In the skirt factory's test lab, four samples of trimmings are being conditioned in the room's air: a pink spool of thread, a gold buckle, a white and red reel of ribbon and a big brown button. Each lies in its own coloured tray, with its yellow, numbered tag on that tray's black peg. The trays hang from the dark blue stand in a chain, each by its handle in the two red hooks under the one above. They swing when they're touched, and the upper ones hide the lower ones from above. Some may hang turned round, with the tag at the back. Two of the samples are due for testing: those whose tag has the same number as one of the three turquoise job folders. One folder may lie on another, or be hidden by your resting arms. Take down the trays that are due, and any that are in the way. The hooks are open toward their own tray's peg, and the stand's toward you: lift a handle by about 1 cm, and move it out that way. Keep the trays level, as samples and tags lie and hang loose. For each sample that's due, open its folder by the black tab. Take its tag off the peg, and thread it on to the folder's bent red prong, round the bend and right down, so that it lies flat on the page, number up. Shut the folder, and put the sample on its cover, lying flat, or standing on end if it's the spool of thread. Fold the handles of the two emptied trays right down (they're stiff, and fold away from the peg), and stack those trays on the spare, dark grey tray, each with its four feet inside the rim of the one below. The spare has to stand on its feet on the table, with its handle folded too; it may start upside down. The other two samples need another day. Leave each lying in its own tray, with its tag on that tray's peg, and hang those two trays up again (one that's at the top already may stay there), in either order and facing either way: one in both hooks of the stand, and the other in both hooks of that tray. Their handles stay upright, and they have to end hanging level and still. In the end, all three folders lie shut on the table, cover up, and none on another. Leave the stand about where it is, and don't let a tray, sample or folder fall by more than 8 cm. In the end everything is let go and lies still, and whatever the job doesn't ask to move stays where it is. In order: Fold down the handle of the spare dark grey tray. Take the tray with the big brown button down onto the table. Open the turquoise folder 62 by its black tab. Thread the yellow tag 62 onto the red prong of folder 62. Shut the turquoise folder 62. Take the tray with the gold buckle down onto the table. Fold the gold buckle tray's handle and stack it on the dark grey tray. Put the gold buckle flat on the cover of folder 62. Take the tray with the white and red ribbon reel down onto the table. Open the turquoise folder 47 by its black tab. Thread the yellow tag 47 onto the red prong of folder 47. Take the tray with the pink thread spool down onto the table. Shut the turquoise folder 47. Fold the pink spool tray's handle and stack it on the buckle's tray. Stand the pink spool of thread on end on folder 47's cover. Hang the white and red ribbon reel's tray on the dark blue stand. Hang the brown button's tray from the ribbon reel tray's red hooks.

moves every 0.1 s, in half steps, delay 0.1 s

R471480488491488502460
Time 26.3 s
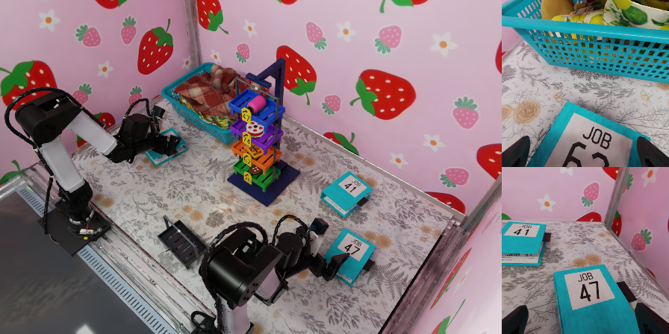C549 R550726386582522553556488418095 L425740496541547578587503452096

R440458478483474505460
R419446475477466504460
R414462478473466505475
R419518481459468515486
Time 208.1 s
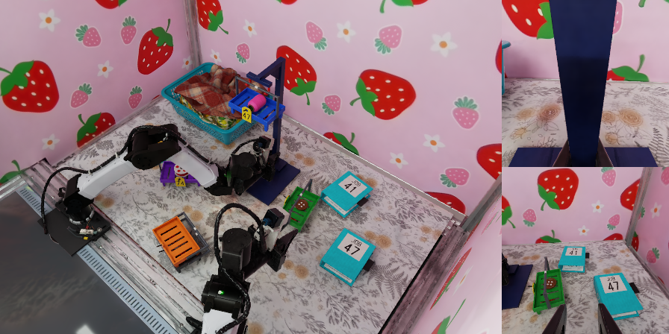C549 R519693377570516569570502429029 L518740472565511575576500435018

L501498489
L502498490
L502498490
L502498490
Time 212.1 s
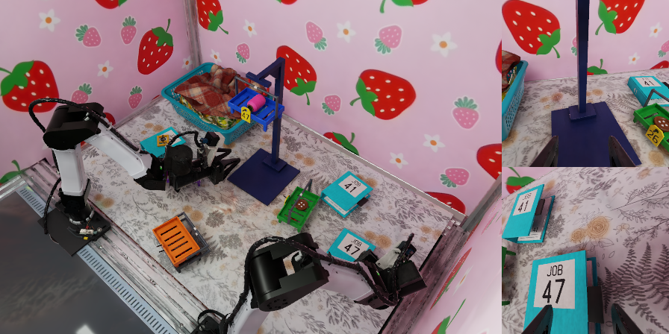C549 R575732376519561577567549445053 L482711448584513553554498416045

L462478493501552513500
L468498491500544516500
L465482488501548510500
L464480484501556513500
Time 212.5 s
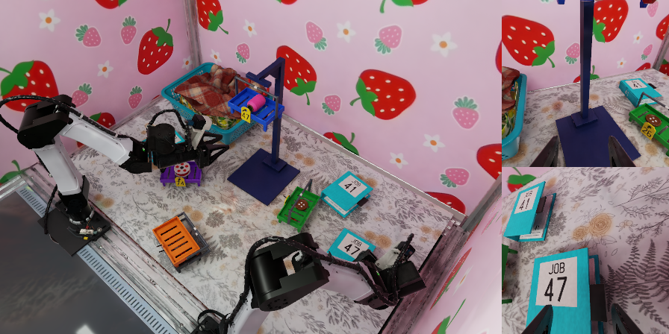C549 R575733376518561577567550445053 L477705451590513541541498409045

L467496481499548514500
L464482486499550511500
L467482481499556511500
L471468491498564510500
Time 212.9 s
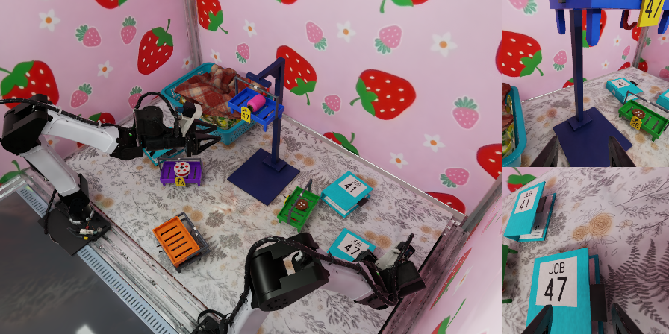C549 R575733376518561577567550445053 L470699454597515521521500402045

L476442503498566504500
L489428499499572501500
L492434494497574503500
L494476481494560508500
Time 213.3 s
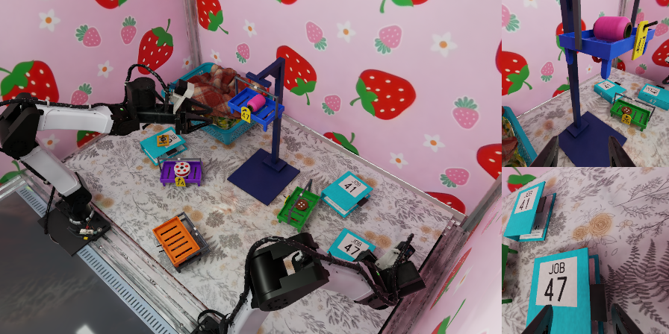C549 R575733376518561577567550445053 L468683463599511498497504400045

L493488483491560511500
L489482491488562511500
L492456512490564506500
L489446518490566504500
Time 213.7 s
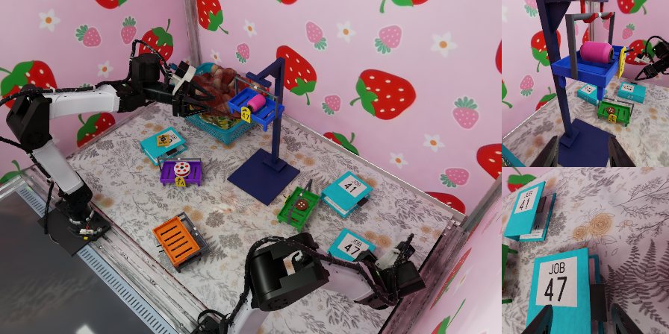C549 R575733376518561577567550445053 L469676468596512475474504404045

L503460503488564505500
L513478494483560507500
L518496487480552510500
L507510483478538511500
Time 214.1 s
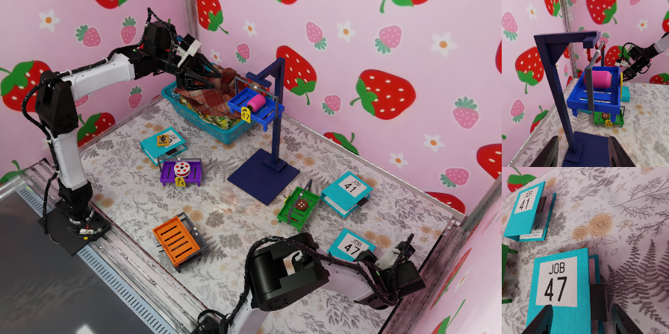C549 R575733376518561577567550445053 L474665474587512452451509413045

L503514476478530511500
L502514472478526511500
L509506476480522507500
L510510475480520507500
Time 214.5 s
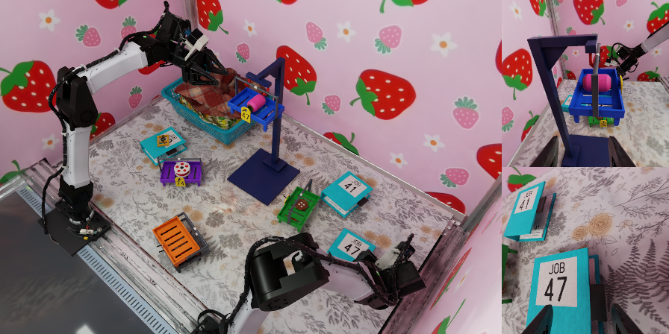C549 R575733376518561577567550445053 L476665475583513446445508417045

L507512475478520509500
L508506479481518506500
L507506481481516506500
L506508479480516507500
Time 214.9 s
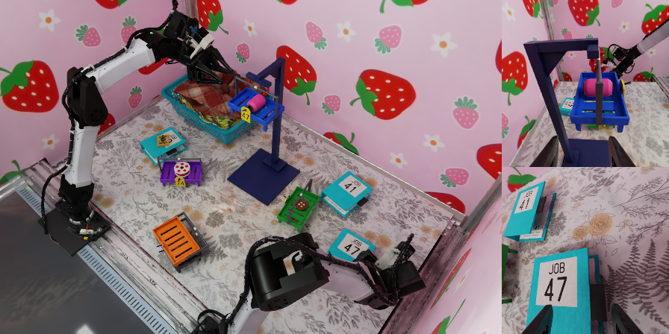C549 R575733376518561577567550445053 L479664475581513442441507420045

L504508480481516509500
L500510482483514507500
L493514480481512509500
L490516480478512509500
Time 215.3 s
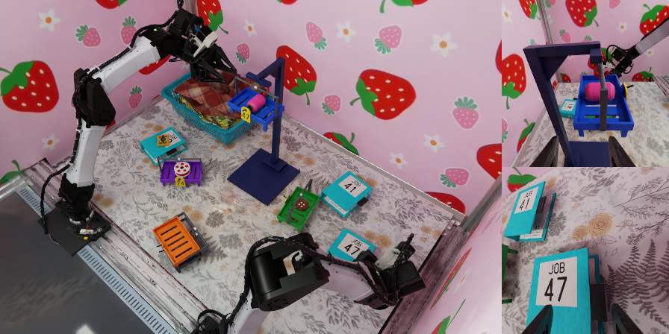C549 R575733376518561577567550445053 L481663475579513440439507421045

L490514480480512507500
L491514481480512507500
L494514484483510507500
L496512490487506506500
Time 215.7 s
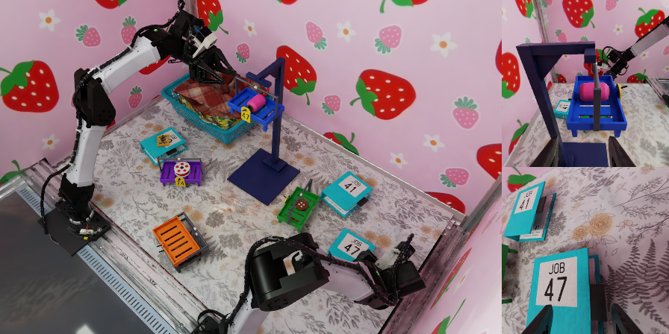C549 R575733376518561577567550445053 L480664473577512438437503422045

L498504494493504504500
L496494496
L499494499
hold
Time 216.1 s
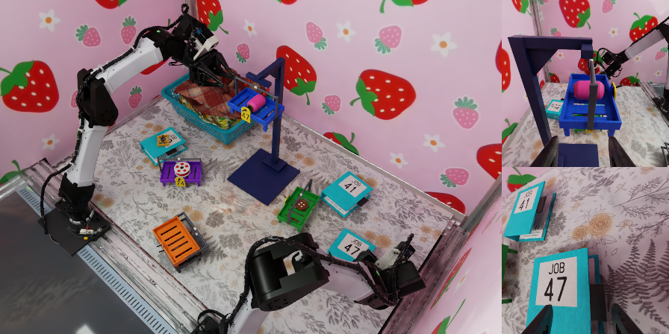C549 R575733376518561577567550445053 L480665472575510435435497424045

hold
hold
R497514505
R491526511
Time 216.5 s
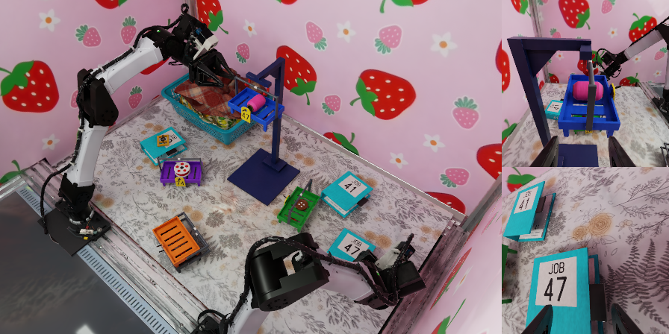C549 R575733376518561577567550445053 L479665472575510435435498424045

R486538515500498500500
R488540516
R495526515502500496500
R498512513
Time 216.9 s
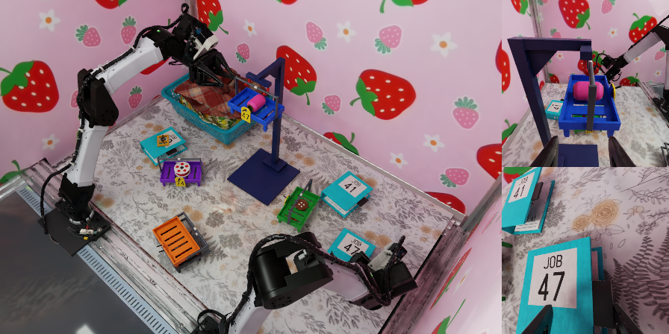C549 R571740378515562577568550446053 L480665472575510435435498424045

R501480510501500492500
R501458510498500491500
R495430512495500488500
R488402516495500486500
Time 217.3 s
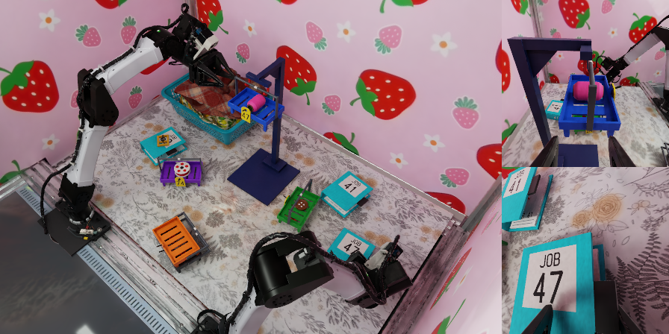C549 R570740379517564575569547444053 L480665472575510435435498424045

R479388524495500483500
R474388528495502486500
R465400533494502487500
R457412536494504490500
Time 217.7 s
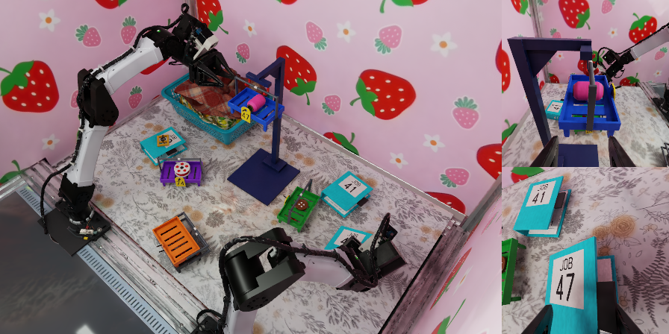C549 R566727383521565573573540444053 L480665472575510435435498424045

R449424539492504491500
R444434542492506491500
R441448545492506491500
R441460542491508490500
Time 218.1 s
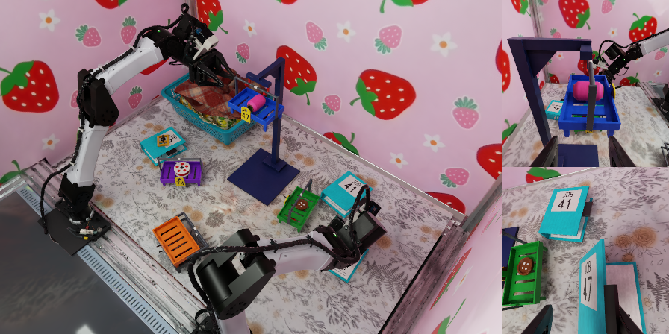C549 R555716393524567571577532445053 L480665472575510435435498424045

R441474542492510488500
R444486536492512488500
R468488521495514491500
R479480519499514490500
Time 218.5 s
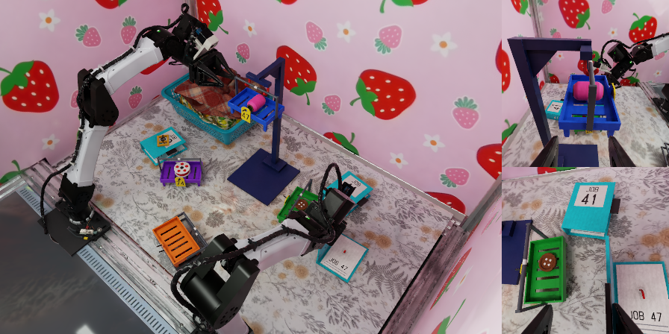C549 R543716401525570567579525444053 L480665472575510435435498424045

R486472518501514489500
R485468519502510487500
R496440511505508490500
R513414497506508492500
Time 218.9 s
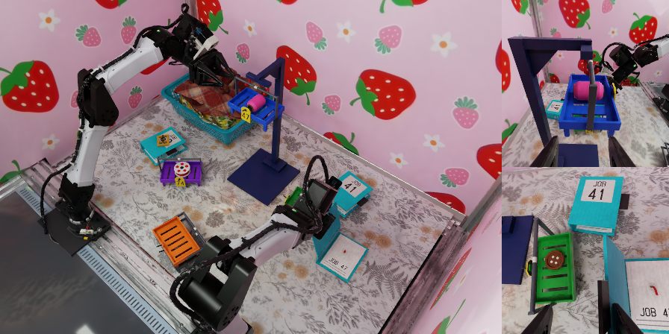C549 R539716404528572564578521442053 L480665472575510435435498424045

R519414494507508493500
R516426497509506492500
R510454494506506495500
R510468494504506496500
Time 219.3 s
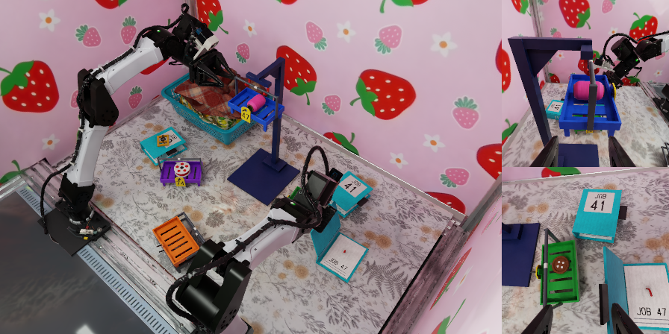C549 R539709404529571564579520442053 L480665472575511435435498424045

R513466497506506495500
R513464499507506493500
R513464499507504493500
R511470501507504493500
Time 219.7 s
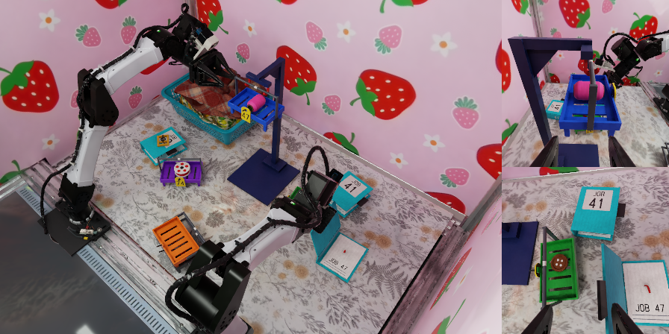C549 R540708403531570564578520441053 L480665472575511435435498424045

R507482502504502496500
R501496501
hold
hold
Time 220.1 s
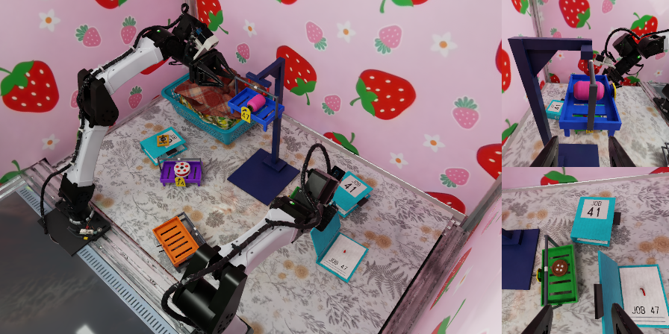C549 R541705403532569565577520440053 L480665472575511435435498424045

R491472508510504505506 L509498489500500500485
R481444514519510510506 L520498477500500500485
R472424517525512513500 L525500467500500500492
R459416520530514516500 L524484458
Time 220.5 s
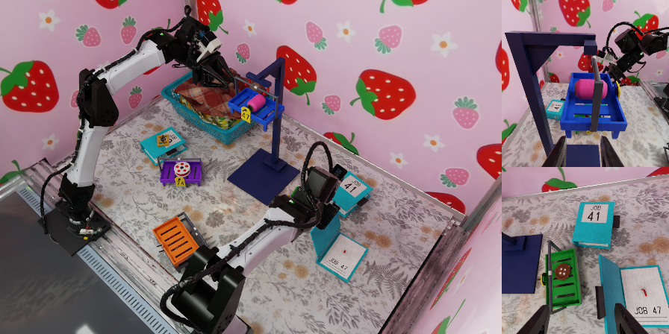C549 R540699404534565568574526438059 L483670470574511434434495425031

R452422521530514522500 L520462456505498493500
R455442519526514523500 L514450461506496489500
R453446520526516523500 L504454475505496490500
R449448524527518524500 L498462489505496493500
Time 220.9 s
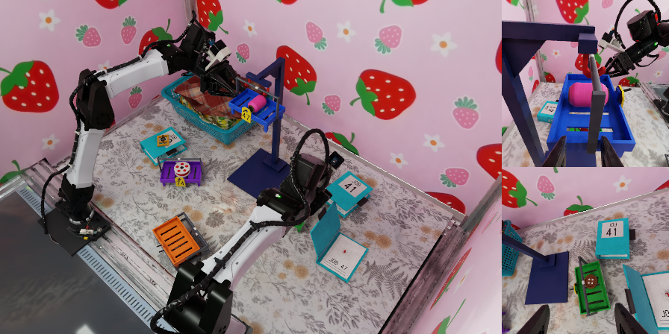C549 R535687407534557575569540439059 L487670465574511434434495425031

R456454520524516521500 L493466495503496495500
R455450521529518520500 L489470494
R453448525533522522500 L489472494
R460456525529518517500 L488474492
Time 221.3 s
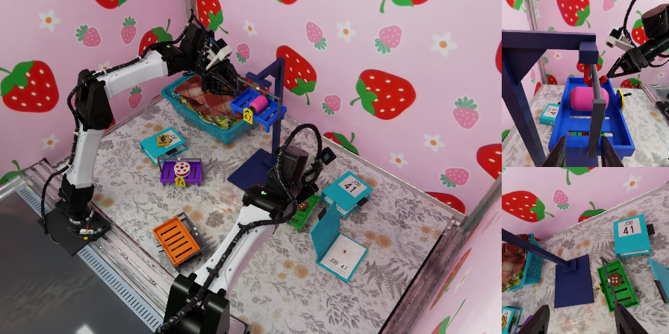C549 R527680410533551579560554441059 L488668465575510435435497424031

R459454529533520516500 L488476492
R458452531537524518500 L490482495
R464460529532520515500 L496492498
R460462530534522518500 L499504501
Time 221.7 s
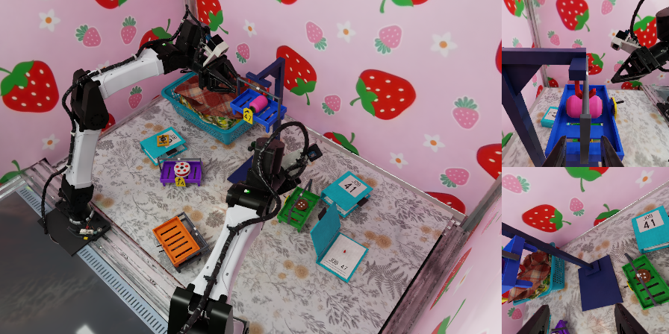C549 R516673415534541585549569447059 L487664464576510435435500424031

R458466531536528519500 L501510501
R444468536543530521500 L501508501
R439474540545530524500
R451488538544534525500
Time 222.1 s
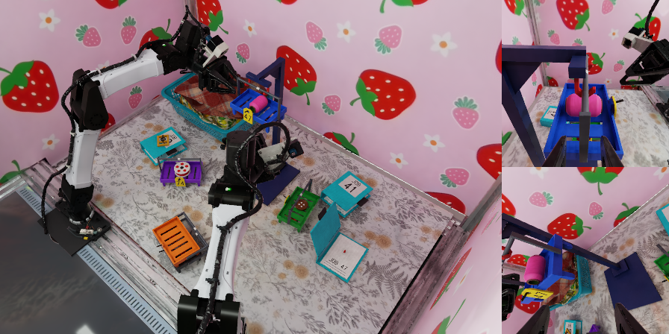C549 R507667419538530588539581456059 L487665464576510435435498424031

R454496541542536527500
R455502540542536527500
R455504537545536527500
R460506530545536527500
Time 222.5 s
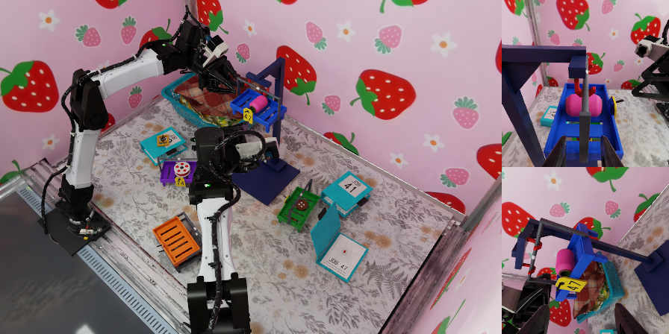C549 R495664426547516587521594472059 L487665464576510435435498424031

R462508526545536527500
R479508516533528519500
R482512513532526517500
R482512510532526517500
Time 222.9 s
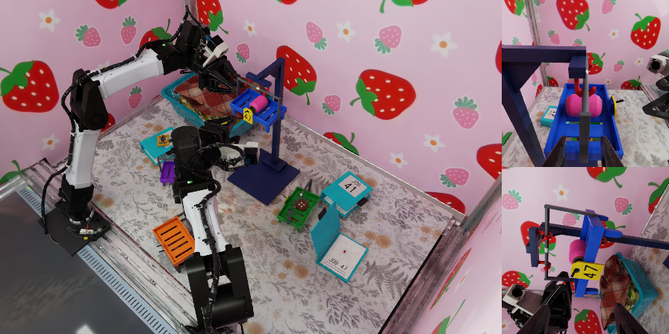C549 R489664429556505582508599489059 L487665464576510435435498424031

R478518511526520514500
R489522515516514509500
R508516515510512505500
R512514516504508502500
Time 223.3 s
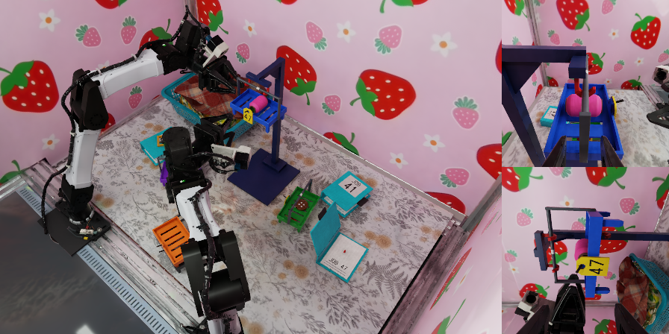C549 R486665431562499579501600501059 L487665464576510435435498424031

R507518520500506500500
R510516523
R510514523500504500500
R510514523
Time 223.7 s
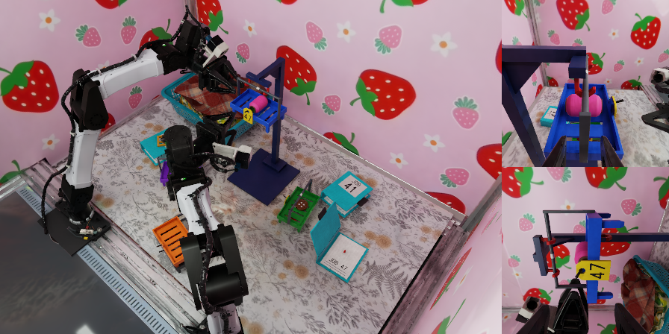C549 R488665433564498577499600504059 L487665464576510435435498424031

R506514519
R500516516
R496516511
R496516511
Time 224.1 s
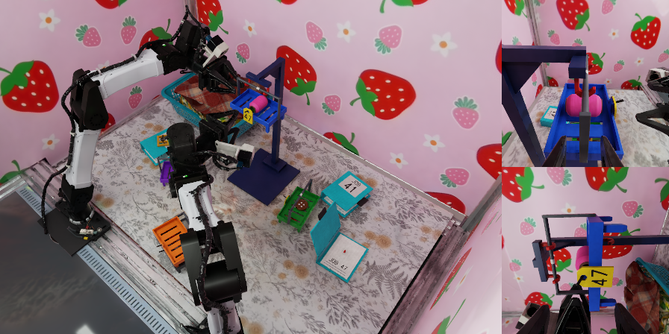C549 R489665434565497576498600505059 L487665464576510435435498424031

R496516511
R496516511
R497516508
R497510505
R499504501
hold
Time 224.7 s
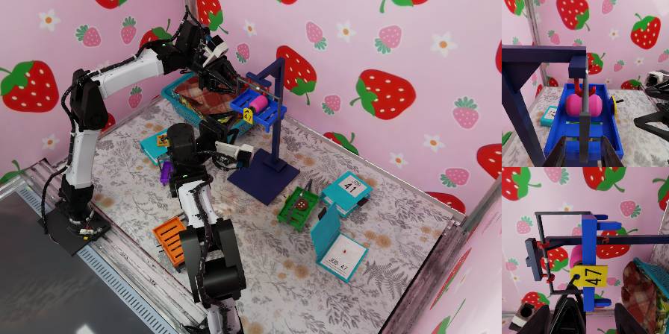C549 R489667435565498576499600504059 L487665464576510435435498424031

hold
R509502510 L503500500
R519504521 L506500498
R517502519 L506500498
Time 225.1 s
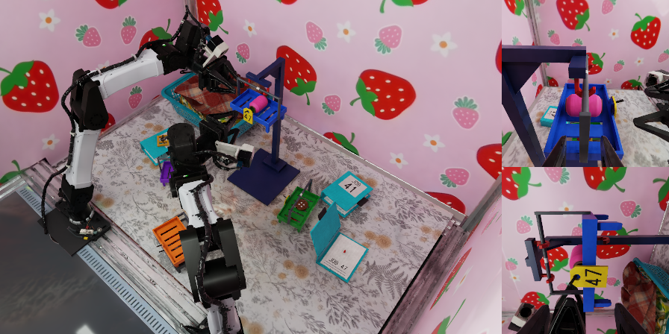C549 R490667436565498576499600503059 L487665464576510435435498424031

R516500521 L507500496
R512498519 L507500493
R516496521 L509500492
R510498515 L507502493
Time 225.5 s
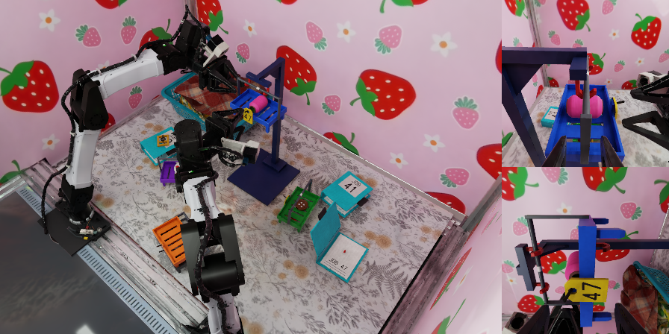C549 R494668439565498576500600502059 L487665464576510436435499424031

R506498513 L506502495
R505498512 L504502496
R509498513 L504504496
R512498513 L504504496
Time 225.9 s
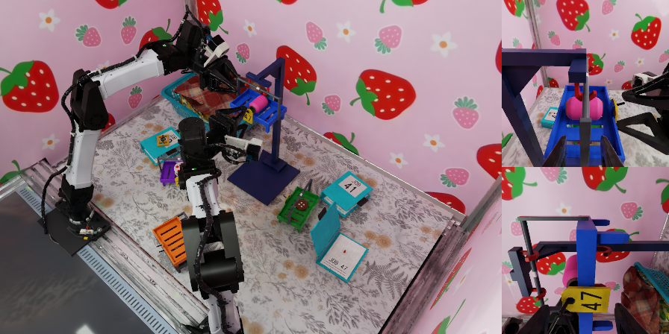C549 R495668441565498576500600502059 L488664463576510436435499424031

R510498515 L504504496
R506496510 L501504499
R502496506
R499496501
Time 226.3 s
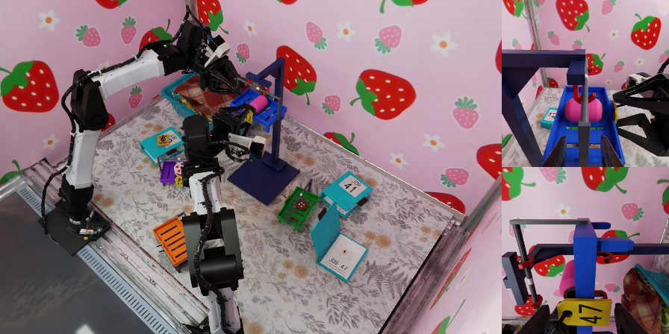C549 R497668443565499576500600502059 L488664463576510435435499424031

R499496501
R499496501
hold
hold
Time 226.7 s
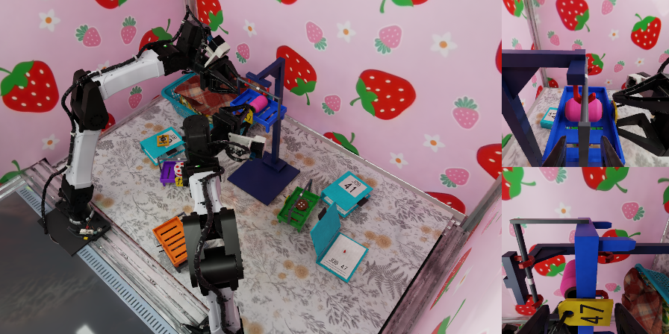C549 R497668443565498576500600503059 L488664463576510435435499424031

hold
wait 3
R500500500500498500495 L500502500500500500495
R500500500500498500495 L500504500499500501495
R500500500501500499492 L500504500499500501492
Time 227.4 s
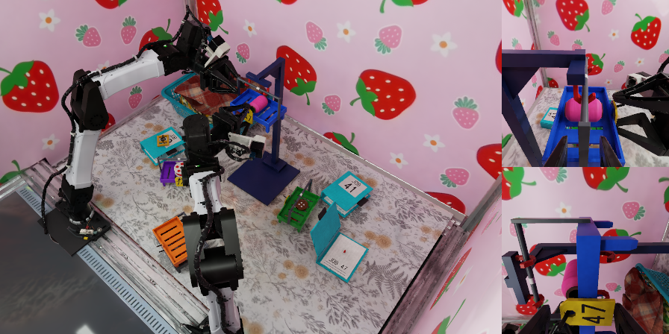C549 R496667443564498576500600503055 L488665463576510435435499424027

R501500499500500500492 L500502500500500500492
R501500499500500500492 L500500500500500500492
R501502499500500500492 L500500500500500500492
R501502499500500500492 L500500500500500500492
